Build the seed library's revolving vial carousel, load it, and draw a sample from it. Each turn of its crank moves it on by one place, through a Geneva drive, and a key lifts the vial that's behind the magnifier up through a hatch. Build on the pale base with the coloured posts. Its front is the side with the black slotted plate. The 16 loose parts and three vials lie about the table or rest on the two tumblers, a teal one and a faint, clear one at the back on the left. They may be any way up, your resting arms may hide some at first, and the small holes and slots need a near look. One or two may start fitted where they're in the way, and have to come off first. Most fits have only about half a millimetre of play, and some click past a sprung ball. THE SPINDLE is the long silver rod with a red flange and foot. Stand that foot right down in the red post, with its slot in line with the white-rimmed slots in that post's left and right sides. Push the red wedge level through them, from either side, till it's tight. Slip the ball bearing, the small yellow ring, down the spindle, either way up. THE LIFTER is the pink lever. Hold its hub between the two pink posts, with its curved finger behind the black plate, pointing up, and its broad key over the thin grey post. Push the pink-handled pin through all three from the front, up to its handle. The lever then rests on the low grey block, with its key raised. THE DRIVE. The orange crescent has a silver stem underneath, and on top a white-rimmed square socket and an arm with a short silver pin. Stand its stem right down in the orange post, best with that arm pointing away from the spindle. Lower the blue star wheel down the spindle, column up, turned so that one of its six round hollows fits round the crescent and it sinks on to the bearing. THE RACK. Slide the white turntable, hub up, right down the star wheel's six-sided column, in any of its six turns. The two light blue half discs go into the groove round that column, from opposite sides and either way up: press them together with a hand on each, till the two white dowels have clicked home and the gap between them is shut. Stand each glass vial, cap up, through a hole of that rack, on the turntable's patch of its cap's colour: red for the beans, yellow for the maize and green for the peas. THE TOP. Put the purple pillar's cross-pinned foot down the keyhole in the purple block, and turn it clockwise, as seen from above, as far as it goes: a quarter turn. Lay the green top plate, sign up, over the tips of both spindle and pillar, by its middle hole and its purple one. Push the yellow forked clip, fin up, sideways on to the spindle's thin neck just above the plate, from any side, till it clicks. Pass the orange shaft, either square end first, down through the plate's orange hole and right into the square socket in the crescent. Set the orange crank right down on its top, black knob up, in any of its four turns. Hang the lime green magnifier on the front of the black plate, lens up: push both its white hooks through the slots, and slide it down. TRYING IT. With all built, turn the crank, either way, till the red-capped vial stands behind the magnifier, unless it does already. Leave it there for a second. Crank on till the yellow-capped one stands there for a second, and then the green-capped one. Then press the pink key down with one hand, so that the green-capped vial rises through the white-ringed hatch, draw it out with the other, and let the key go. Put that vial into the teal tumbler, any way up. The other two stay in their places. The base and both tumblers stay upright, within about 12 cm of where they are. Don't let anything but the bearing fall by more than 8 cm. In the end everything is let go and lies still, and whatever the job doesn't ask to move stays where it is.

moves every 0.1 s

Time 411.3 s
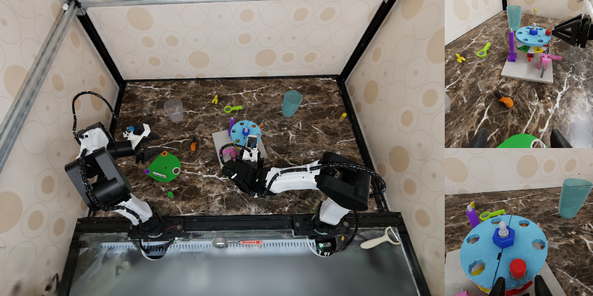C562 R522698360512527595599501487029 L439688355585538536539499408058

R536493497496506502500
R549498511495506502500
R537501510495503502500
R528503510495500503500
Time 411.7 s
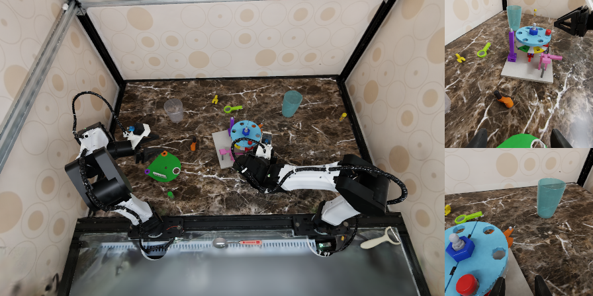C562 R536697363521530593598499479029 L439688355585538536539499408058

R525503512494498505500
R532504514494498506500
R522500512496498506500
R518500512496496506506
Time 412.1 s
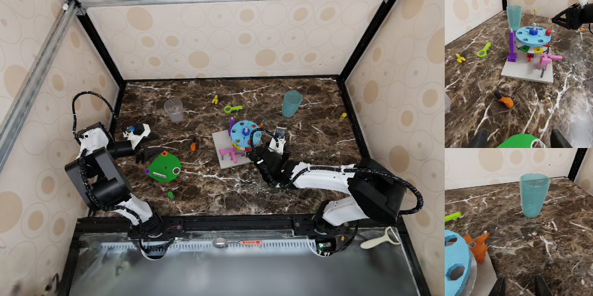C562 R547699367524535590597499475031 L439688355585538536539499408058

R520501514495495506506
R529502516495496506500
R519499512497496506500
R515499512497495506500
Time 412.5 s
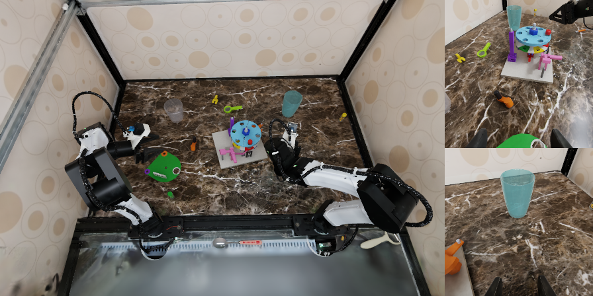C562 R558700371526541587596498472035 L439688355585538536539499408058

R518501514496495506500
R528501517496496506500
R518499513498495506500
R514498513499493506500
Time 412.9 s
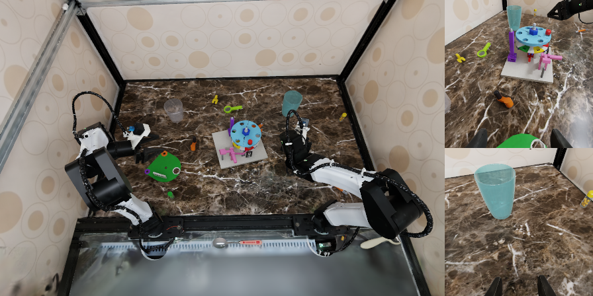C562 R570702375528547584595498469035 L439688355585538536539499408058

R516498516499493506500
R525497519498495507500
R516495515500495506500
R512494517500493506506
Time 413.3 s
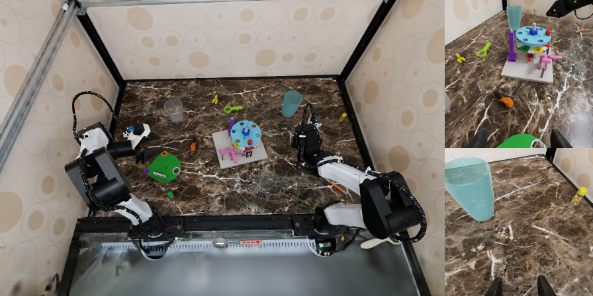C562 R581705378529553580594497467036 L439688355585538536539499408058

R515493520500493506506
R525492524500495506500
R515489522502494506500
R512489523502493505500
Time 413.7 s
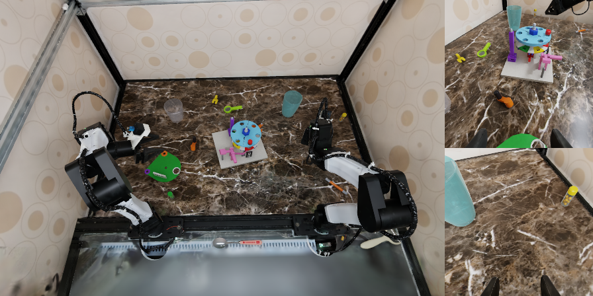C562 R591707381529558576594498465040 L439688355585538536539499408058

R516490524501493505500
R524491528500494505500
R517490523502495504500
R515491522501494504500
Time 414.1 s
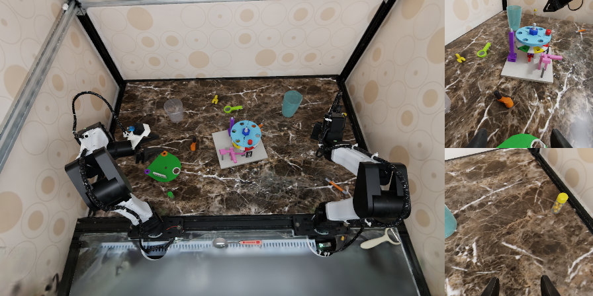C562 R601708386529562573593499464040 L439688355585538536539499408058

R518492522500494504500
R527492526500495504500
R520491522501495504500
R518492521501494504505
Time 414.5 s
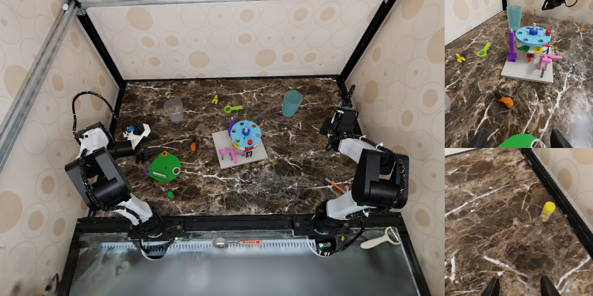C562 R611709391529565570593499462041 L439688355585538536539499408058

R520493522500494504505
R525493524500495504500
R519492520501496503500
R513492517501495503500
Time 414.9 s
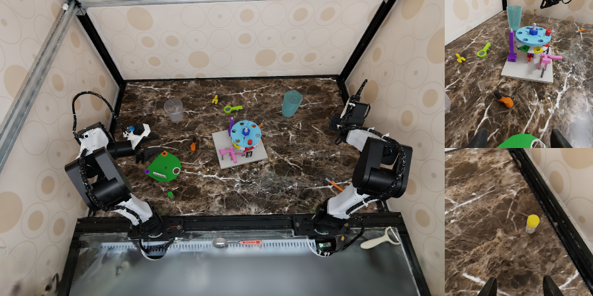C562 R621710395529569567592499461045 L439688355585538536539499408059

R510492516501495503500
R511492517502495503500
R512492515502496502500
R508492513502496502500
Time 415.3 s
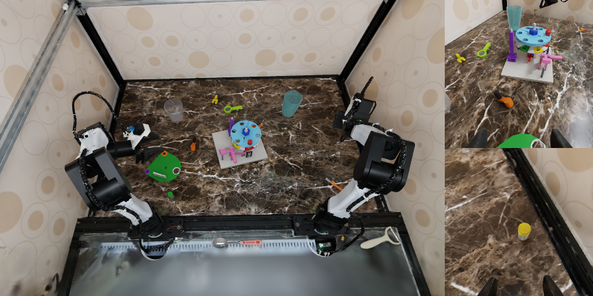C562 R625710397528571565592498462045 L439688355585538536539499408059

R502491512503496502500
R501490512504496502500
R502490512504496502500
R505490513504497503500
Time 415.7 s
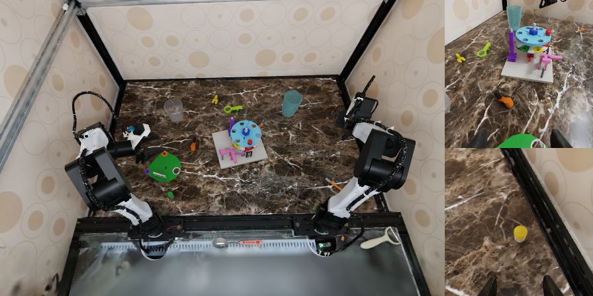C562 R628711398528572563592498462045 L439688355585538536539499408059

R506489513504497502500
R504489513504497502500
R501490511504496502500
R499490510504496502500
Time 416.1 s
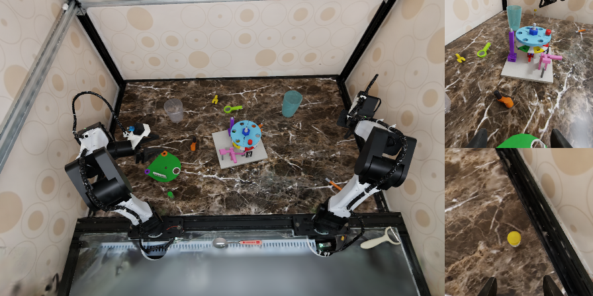C562 R630711399528573563592498461045 L439688355585538536539499408059

R497490510504496502500
R497489510505496502500
R497488511505496502500
R497489510505496502500
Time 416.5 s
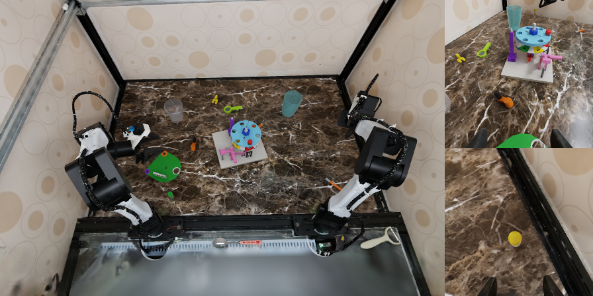C562 R630711400526573563593499463045 L439688355585538536539499408059

R498490509505497502500
R498493506503498501500
R499496504
R500496503
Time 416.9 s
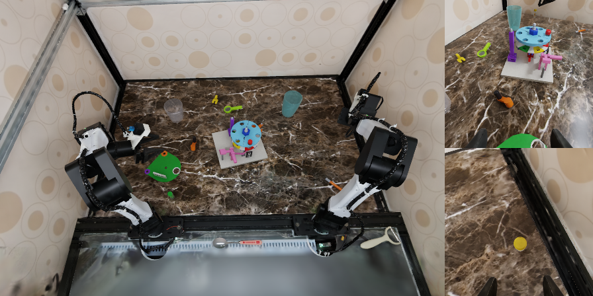C562 R629709401524572565593501465045 L439688355585538536539499408059

R500497502
R501498501
R501498501
R501498501
R501498501
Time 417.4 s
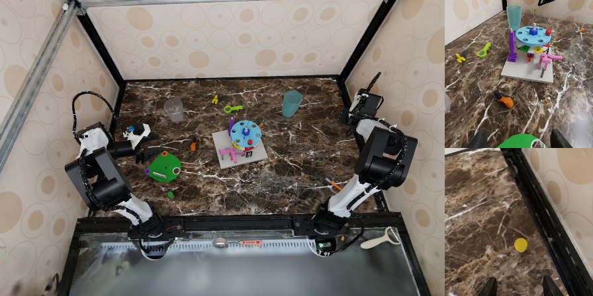C562 R629709402524571566594501465045 L439688355585538536539499408059

hold
hold
R503507507501500499500
R506514513502501499500
R506515512
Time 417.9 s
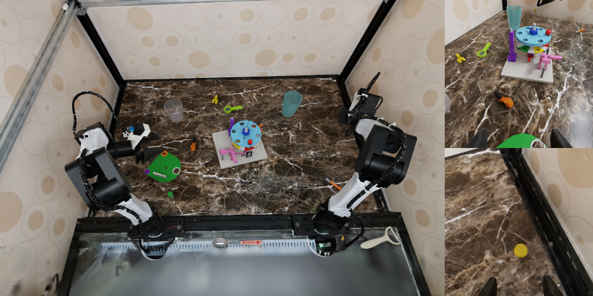C562 R630711404524570567594501465045 L439688355585538536539499408059

R505516512
R505510512
R506509514
R504508510
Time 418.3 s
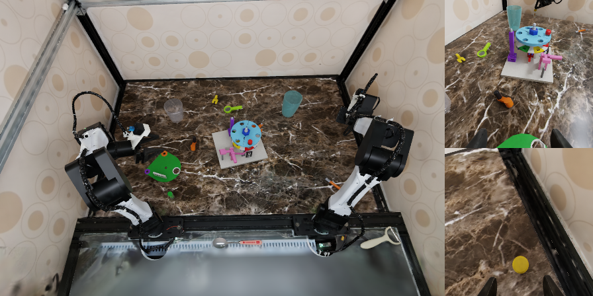C562 R631715407524570567594501465045 L439688355585538536539499408059

R503508507
R502507506
R502508507
R502507506
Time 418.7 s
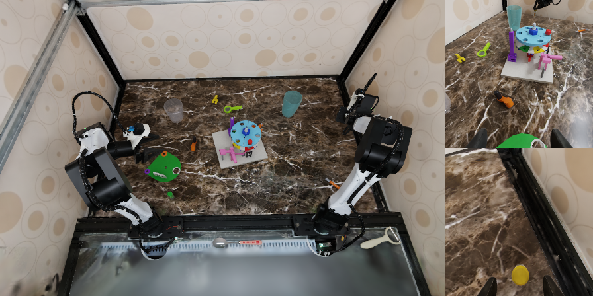C562 R632716409524569568594501465045 L439688355585538536539499408059

R502508505
R502508505
R502507505
R501506503
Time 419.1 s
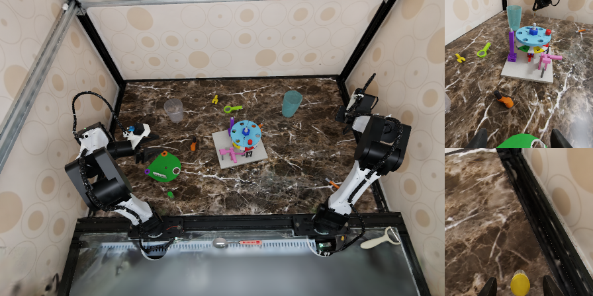C562 R633718411525569568594501465045 L439688355585538536539499408059

R500504501
R500503500
R499504500
R500504500
R500503499
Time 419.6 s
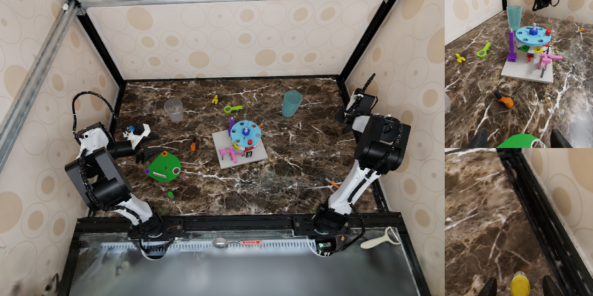C562 R633719411524570568594501465045 L439688355585538536539499408059

R500502499
hold
R500500499500500500460
R501500499500500500460
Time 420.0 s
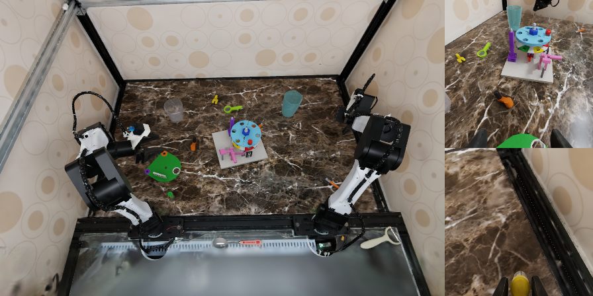C562 R633719411524570567594501465020 L439688355585538536539499408059

R501500499500500500477
R500500500500500500484
R499500500500500500484
R499500500500500500484
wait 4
R500487499
R500474499
R497453498
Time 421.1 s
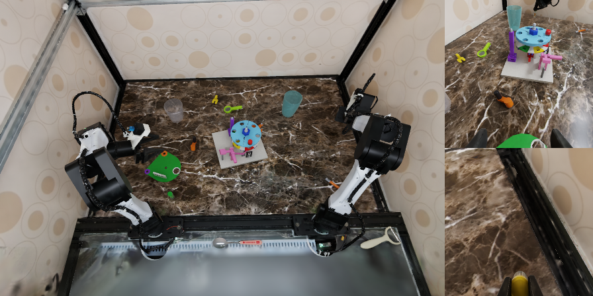C562 R633719411524570567594501465017 L439688355585538536539499408059

R494433497
R491415495
R487412493501499499490
R474422486
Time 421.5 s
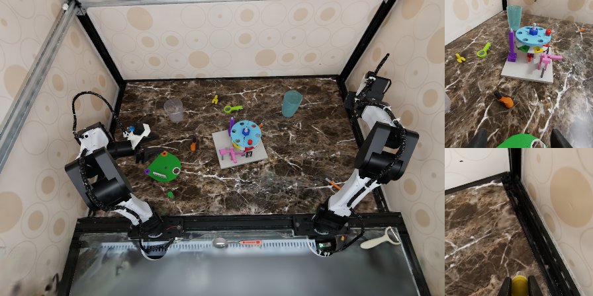C562 R632693413526566570593501464017 L439688355585538536539499408059

R463436479496498502490
R455459473494497503490
R453475472494498503490
R455484473495498502490
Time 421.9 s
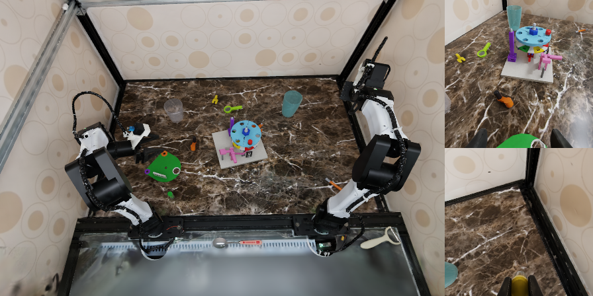C562 R619678409522567570595502468017 L439688355585538536539499408059

R468491478496500501490
R469498477496500501490
R467503476496501501490
R460504474497500501490
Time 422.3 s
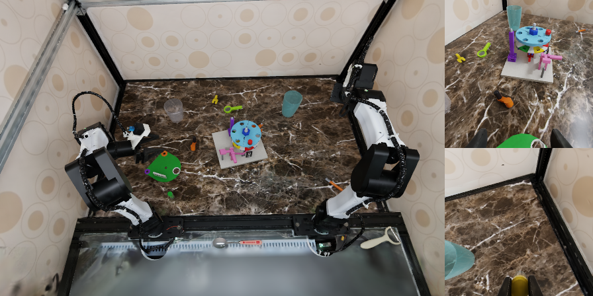C562 R607678405520569569595502470017 L439688355585538536539499408059

R466501478
R469498478
R469498478499501500490
R464500476
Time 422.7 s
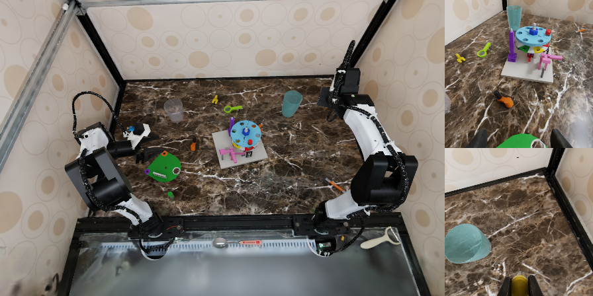C562 R595677401518569570596502473017 L439688355585538536539499408059

R470501479
R472501478498502499490
R472502477498502499490
R467502475498502499490
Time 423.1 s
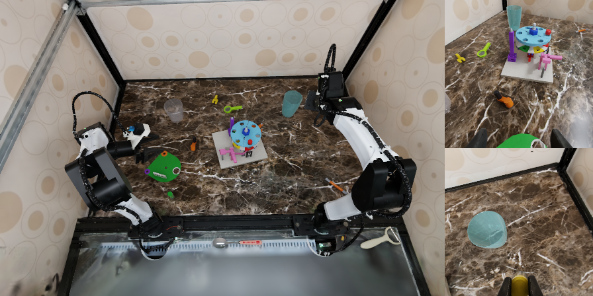C562 R583678397517569570597502475017 L439688355585538536539499408059

R473501478
R476501478498502499490
R475503477498503499490
R470503475498502499490
